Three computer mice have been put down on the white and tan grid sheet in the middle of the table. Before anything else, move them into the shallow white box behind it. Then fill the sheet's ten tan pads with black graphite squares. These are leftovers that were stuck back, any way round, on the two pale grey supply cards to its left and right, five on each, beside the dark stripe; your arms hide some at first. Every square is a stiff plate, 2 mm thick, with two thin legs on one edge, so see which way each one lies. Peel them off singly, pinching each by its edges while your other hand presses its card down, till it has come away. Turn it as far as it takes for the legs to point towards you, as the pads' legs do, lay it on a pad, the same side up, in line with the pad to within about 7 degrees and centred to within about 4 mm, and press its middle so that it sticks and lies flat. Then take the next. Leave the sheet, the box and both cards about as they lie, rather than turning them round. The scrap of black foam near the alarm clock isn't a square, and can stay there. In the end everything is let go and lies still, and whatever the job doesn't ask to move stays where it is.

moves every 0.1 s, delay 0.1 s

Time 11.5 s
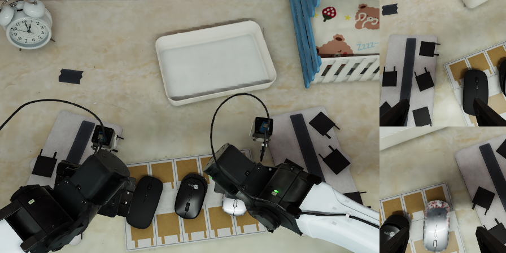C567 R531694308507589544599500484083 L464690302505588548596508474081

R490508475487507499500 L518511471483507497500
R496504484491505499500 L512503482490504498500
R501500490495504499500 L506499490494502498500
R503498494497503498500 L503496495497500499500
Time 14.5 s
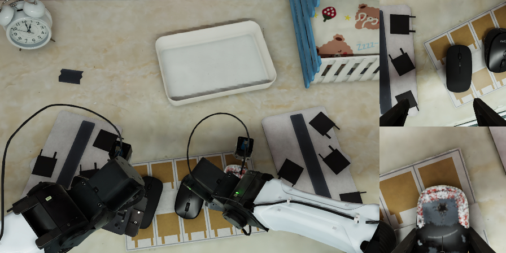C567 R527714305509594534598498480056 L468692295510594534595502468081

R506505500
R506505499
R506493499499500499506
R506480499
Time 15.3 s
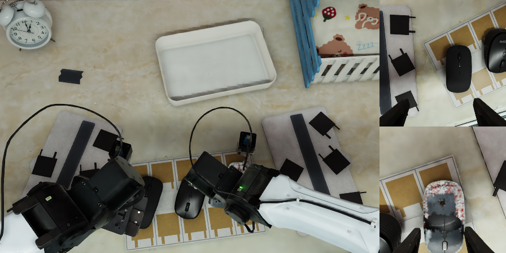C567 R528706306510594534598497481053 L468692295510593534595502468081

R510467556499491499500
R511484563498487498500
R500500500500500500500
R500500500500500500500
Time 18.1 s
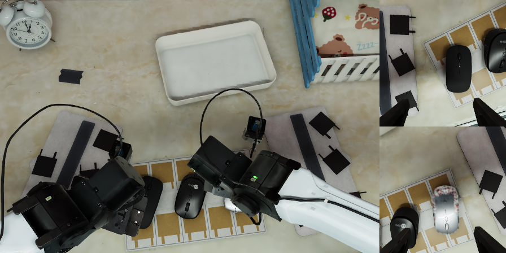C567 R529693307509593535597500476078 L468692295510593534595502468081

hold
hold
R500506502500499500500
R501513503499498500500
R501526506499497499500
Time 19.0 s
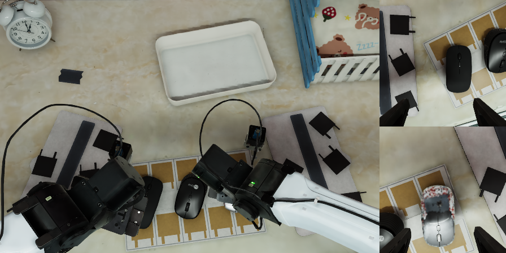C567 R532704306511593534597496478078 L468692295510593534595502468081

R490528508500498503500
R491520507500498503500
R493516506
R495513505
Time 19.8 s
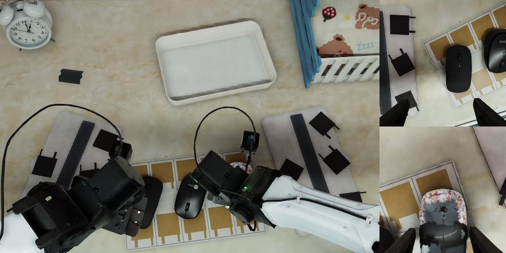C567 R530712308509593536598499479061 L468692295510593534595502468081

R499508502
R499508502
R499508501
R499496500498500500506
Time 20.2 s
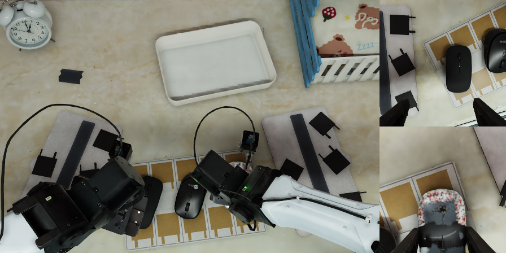C567 R530712308508593536598499480056 L468692295510593534595502468081

R499483500
R500468500
R499453501
R501446519500497501500
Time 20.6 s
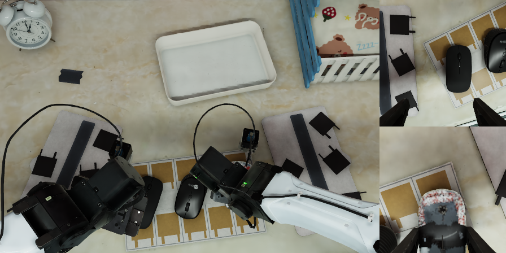C567 R530709308510594534598497479056 L468692295510593534595502468081

R504444535500494501500
R508459554500491501500
R508476562499487499500
R506492565498483498500
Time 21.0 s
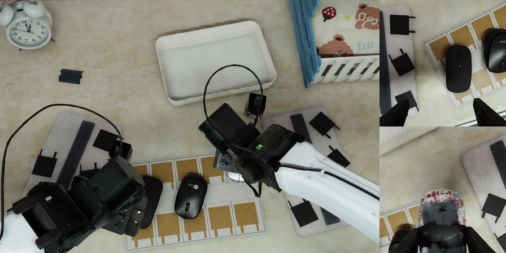C567 R531695323507593536598501480056 L468692295510593534595502468081

R503498568498481498500
R499493571501480501500
R496488575503480502500
R494486575504481503500
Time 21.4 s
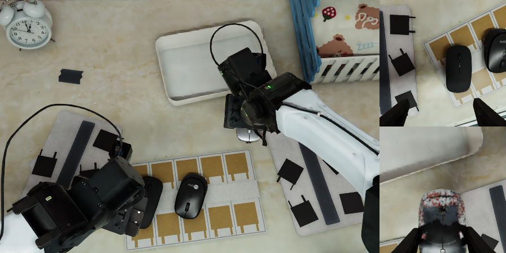C567 R536697345505594533600497492056 L468692295510593534595502468081

R495487573503481502500
R497490564502482502500
R498491558501483501500
R498493547500485501500
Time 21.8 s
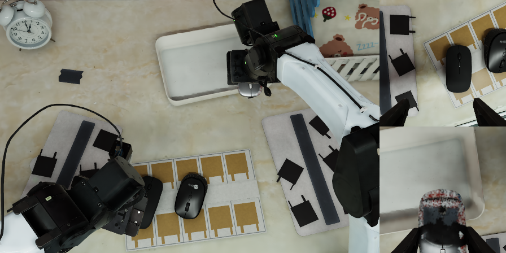C567 R536696370499593536600499505056 L468692295510593534595502468081

R497493541500487501500
R497497528499489501500
R497499520498491500500
R496504509497493500500
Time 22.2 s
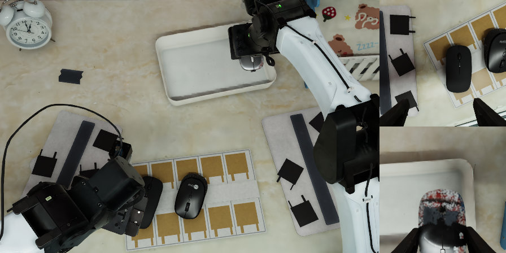C567 R537696386496593538599499515056 L468692295510593534595502468081

R495507504496495500500
R496504499497496501500
R496498499499498502500
R496493499
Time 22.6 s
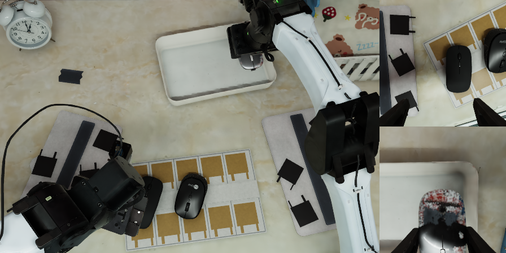C567 R537701387496594534598498519056 L468692295510593534595502468081

R496492500
R496492500
R496492500
R497492501
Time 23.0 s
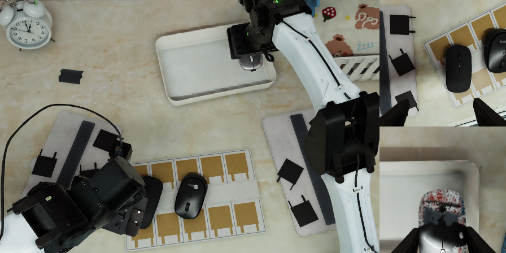C567 R537701387495594533598498519056 L468692295510593534595502468081

R497492501
R498492501
R499492501
R499492502
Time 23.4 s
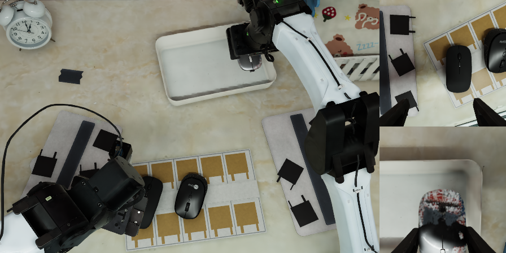C567 R537701387494594533598499520056 L468692295510593534595502468081

R499493502
R500493502
R500495501
R500496501
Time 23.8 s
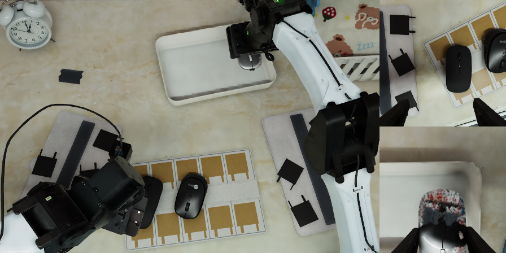C567 R536700387494594534598500520056 L468692295510593534595502468081

R500496501
R500496501
R500497500
R500497500
R500497500
R500497500
R500497500
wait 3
R500503500
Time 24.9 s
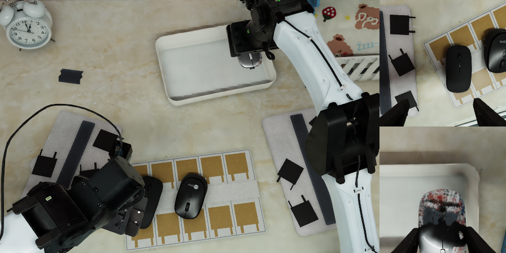C567 R536698388493594534598500520056 L468692295510593534595502468081

R500503500
R500504504501499500500 L506503502
R499505509502499500500 L512506504
R499511516504499501500 L523511509
R498517522505499501500 L531513513
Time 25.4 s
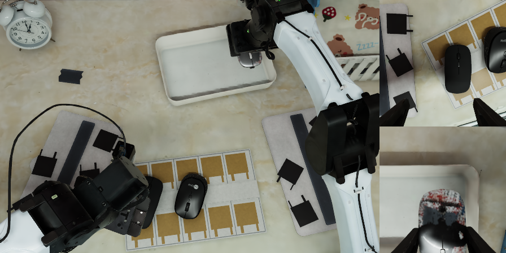C567 R536697389493593536598500520056 L471695295508594532594503467081

R499532520502499500500 L531523515503499498500
R499545515498499499500 L527532515504499497500
R499555508494499498500 L517536511504498497500
R499556503492499498500 L507539506503498498500
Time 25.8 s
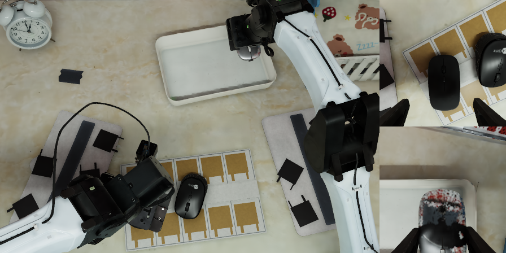C567 R536699393492591540598500521056 L478702298509594532594502466081

R500547502493499498500 L503531503502499498500
R500538501494499499500 L503524504503499498500
R500532500495500499500 L503517504502499498500
R501533498495500499500 L500515502
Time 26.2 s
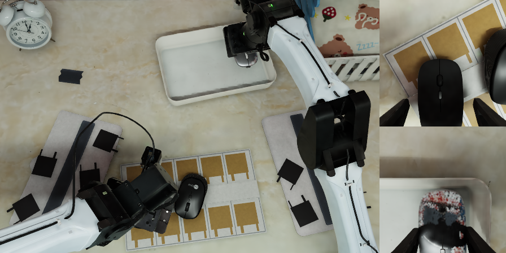C567 R535707394493593537598499521056 L480711299510594533594501467081

R501532497495500499514 L498512500
R502532497495500499510 L496510499
R502526497496500499505 L496508499500499501470
R502520496497500499500 L495508498500499502470
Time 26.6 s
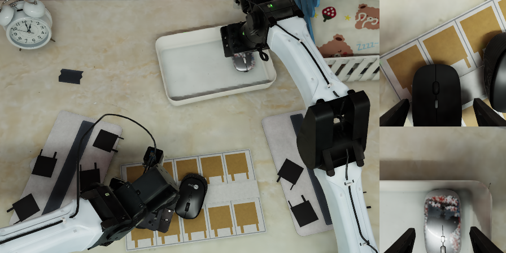C567 R535708395492592538598499521067 L481713300512593535594500467074

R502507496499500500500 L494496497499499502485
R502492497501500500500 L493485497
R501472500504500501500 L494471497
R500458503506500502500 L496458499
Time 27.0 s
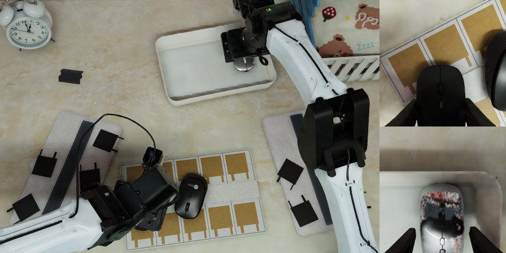C567 R536708393493593537598499521066 L480711299510594533594502467056

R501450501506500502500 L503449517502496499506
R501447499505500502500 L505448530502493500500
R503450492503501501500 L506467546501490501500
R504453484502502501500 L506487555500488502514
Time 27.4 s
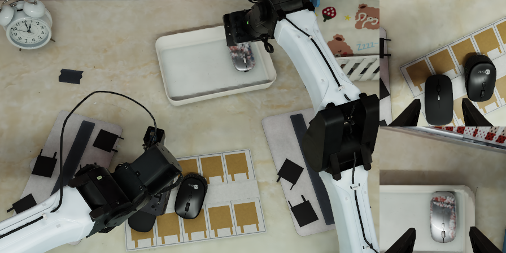C567 R535693395490589545598500521066 L484695307514592538596498471052

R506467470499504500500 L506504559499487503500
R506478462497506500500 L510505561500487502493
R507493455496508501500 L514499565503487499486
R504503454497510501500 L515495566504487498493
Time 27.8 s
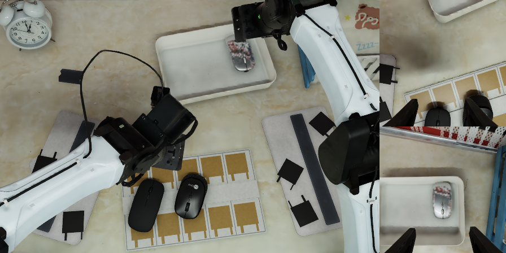C567 R538680386491589545598501519066 L489695326507592538599499484055

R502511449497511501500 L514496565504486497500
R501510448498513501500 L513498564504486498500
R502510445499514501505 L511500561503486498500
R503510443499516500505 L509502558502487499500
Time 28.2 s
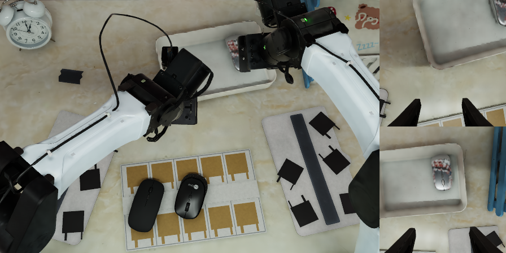C567 R540681366494591540599502510067 L496694349506590544600495497052

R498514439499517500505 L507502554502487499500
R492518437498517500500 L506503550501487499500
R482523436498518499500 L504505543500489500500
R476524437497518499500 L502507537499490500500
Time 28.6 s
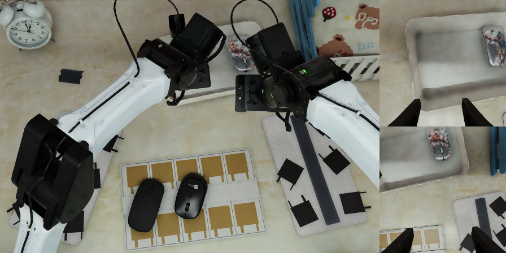C567 R539683343498592539600502499071 L501694368504587549599490509052

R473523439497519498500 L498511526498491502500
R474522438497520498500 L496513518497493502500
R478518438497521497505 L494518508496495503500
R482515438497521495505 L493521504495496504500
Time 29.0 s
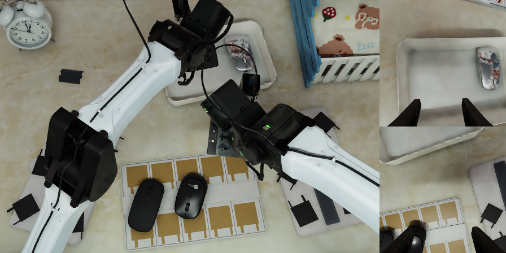C567 R524687319501593536599504487074 L504695379502587550598488516052

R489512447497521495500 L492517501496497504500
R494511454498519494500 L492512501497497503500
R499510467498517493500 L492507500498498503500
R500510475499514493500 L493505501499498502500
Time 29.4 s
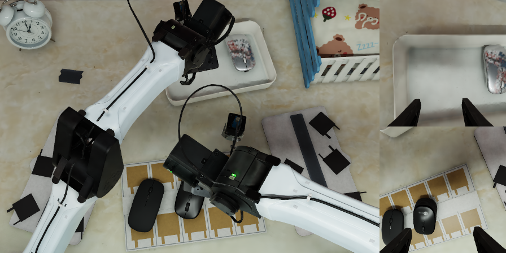C567 R517688304504594533597504476076 L504698379500588547598490517052

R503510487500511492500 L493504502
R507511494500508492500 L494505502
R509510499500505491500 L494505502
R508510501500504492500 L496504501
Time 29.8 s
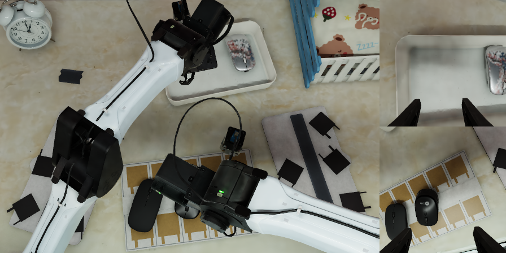C567 R516688299506594532595505468076 L503699379499588547598491518052

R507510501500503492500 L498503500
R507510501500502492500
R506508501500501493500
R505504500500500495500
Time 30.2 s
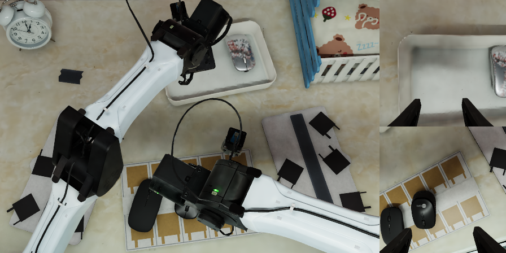C567 R517690300512594532594500466076 L502700379498588547598493519052

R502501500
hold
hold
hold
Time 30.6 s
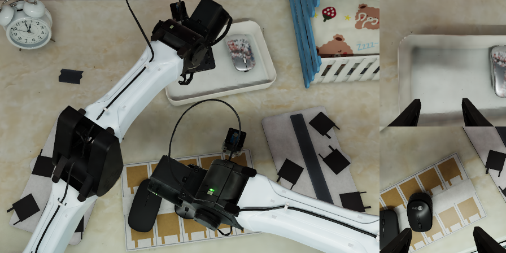C567 R518690300514594532594498466076 L502700379498588547598493519052

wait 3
L500493499
L499488497
L496485495
L494484492500502500500
L489482489
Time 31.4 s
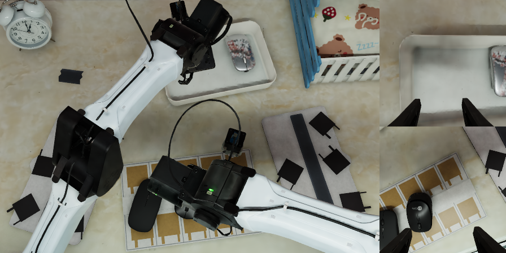C567 R518690300514594532594498466076 L502699379497589546598493519052

L486478486501503500500
R495503501 L486474488503504498500
R490505502 L486473489504505497500
R482510505500501500500 L486477488504506497500
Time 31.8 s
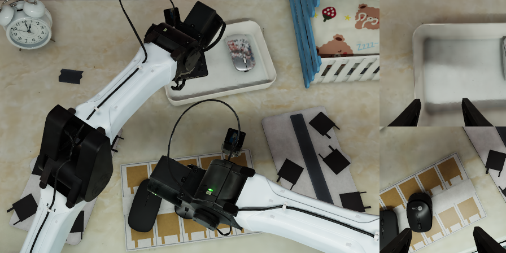C567 R517691300514594532594497466076 L497699373495590543598497518052

R475514507 L486481487504507497500
R469520509 L486483486503507497500
R466524510501502502500 L486483485503507497500
R473531508501502503500 L486482485504507496505
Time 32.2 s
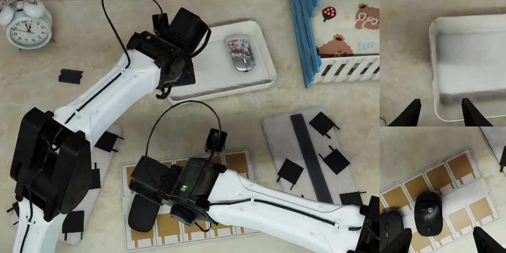C567 R509697302516594531594495467076 L490697367496590543599498514052

R482535506502502503500 L485482483504508496505
R491534503501502503500 L484482482504508497500
R497534501501502502500 L484483483504508497500
R499529501 L484484482503508497500
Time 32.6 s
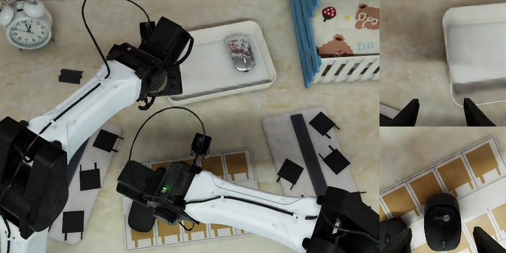C567 R504706303515594532594496466076 L484696361498590543600498510056

R499524501 L483486480503509497500
R499518501 L482486479503509497500
R500515500 L482487478503509497500
R502512499 L482486479503509497505
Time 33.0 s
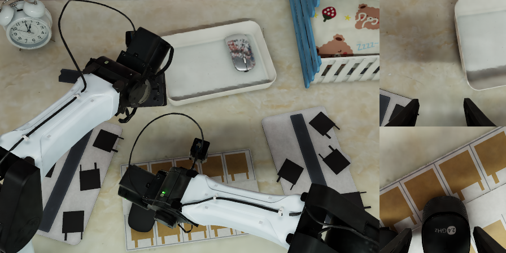C567 R503712304514594532594498466076 L476694354500590543600498504056

R503510499 L482488479503509497505
R504509498500501499470 L482489478502509498500
R505508498500501499470 L482490477502510498500
R505507498500501499484 L482490476502510498500
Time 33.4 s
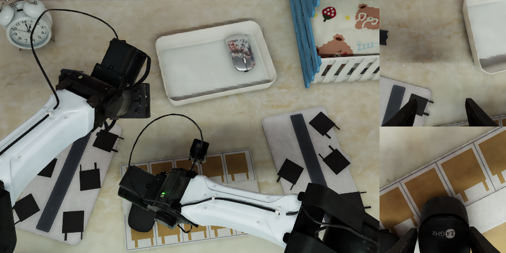C567 R503713304513594533594499465060 L469692348502590543600498499061

R505507498499501499490 L481491475502510498500
R505506498499501499490 L482492475502510498505
R505504498499501499490 L484493475502510498505
R505491498 L486494473502510498500
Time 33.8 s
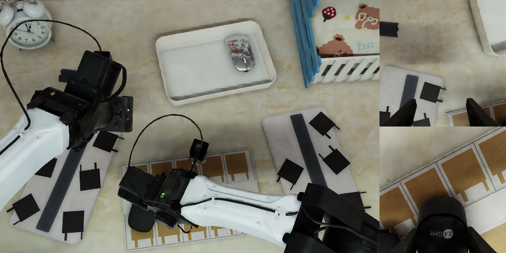C567 R503713304513593533594499465057 L461691340505590543600498493064

R505478498 L489494472502511498500
R506460499 L492495471502511498500
R505443502 L495497470502511498500
R504438526501496503490 L499499467501511499505
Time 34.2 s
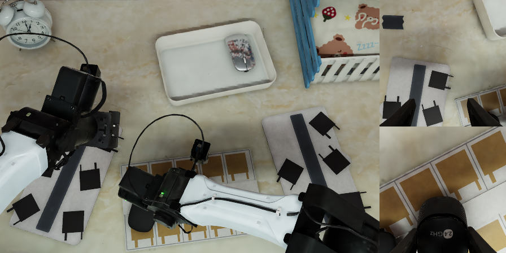C567 R504711303517593531594495465057 L456689332507589544599499486065

R509442547501491504490 L502501464501511499505
R517459568501486502490 L510503462500512499500
R519473578501482501490 L516506459500512499500
R513481579501477502490 L524509460500512500500
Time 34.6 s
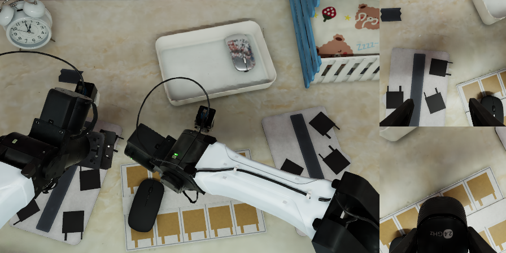C567 R508699318514593533595497468057 L455689323510589545598500478070

R505485580502474503490 L525511462500510500500
R501490582503473503490 L525511466500508500505
R501491583503473503490 L523510470500505499505
R501489584504473503490 L523508473501504499500
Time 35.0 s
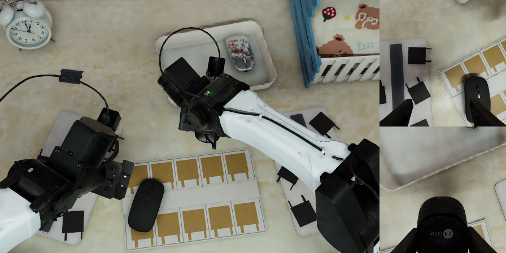C567 R515698346508594534599497487057 L466692310516589542593501464074

R501487585506473503490 L523506475501503499500
R501486579506474503490 L522505477502502499500
R502487571506476503490 L520504478502502499500
R501491553504479502490 L516505481
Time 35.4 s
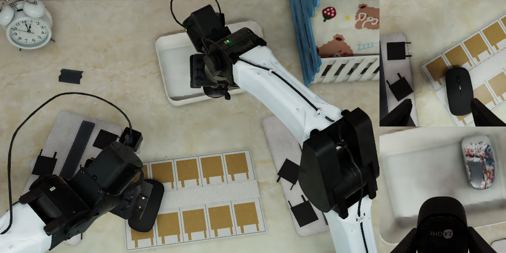C567 R518698373499592538600499505057 L474694302518589542591501458074

R500494538502483501490 L514505483501500499500
R498499521500487501490 L510505487501500499500
R496503512499490501490 L507506490
R496500504499492502490 L503505494
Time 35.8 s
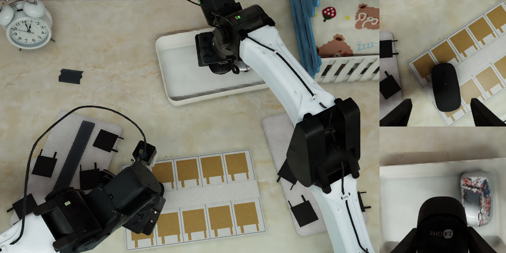C567 R520701383496593538599498516057 L479694298519588543590502456074

R496494505500495503490 L500505496
R496488506502496503490 L499505497
R495486507503497504490 L499505497
R496487507503497504490 L499505497
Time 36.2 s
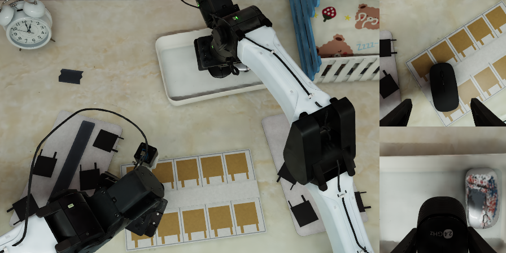C567 R520703382496593535598497518057 L479694298519588543590502457074

R497487507503497504490 L499505497
R496488507503498503490 L499503497
R497490505502499502490
R499494504
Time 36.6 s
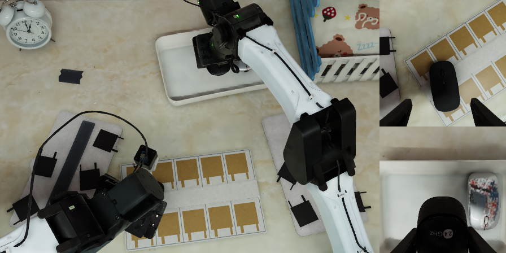C567 R518699384492592538598500521057 L479695297518589543590502457074

R501502500
R503507498
R502507498
R502506498
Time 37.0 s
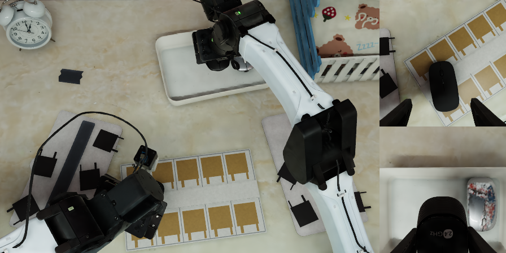C567 R518699384492592538598500521057 L479695297519588543590501457074

R501504498
R501502499
hold
hold
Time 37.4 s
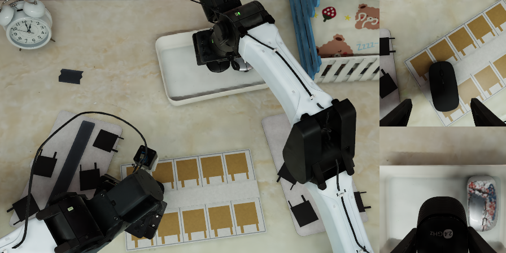C567 R518700384492592537598500521057 L479695297519588543590501457074

hold
hold
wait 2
R500504501 L501507501500496501500
R501509501 L502513502499492501500
